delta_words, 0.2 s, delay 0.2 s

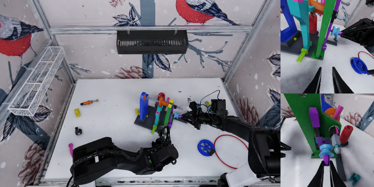R 233 750 469, -82 44 36, 40 -1 92, 15. L 131 777 358, 36 43 83, 93 -27 -26, 26. Camera 876, 0 76 65, 100 0 0

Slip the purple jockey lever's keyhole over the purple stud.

R right 5 down 2 tipaway 1 cw 1 tipleft 3 close 5 L right 0 tipaway 0 close 1
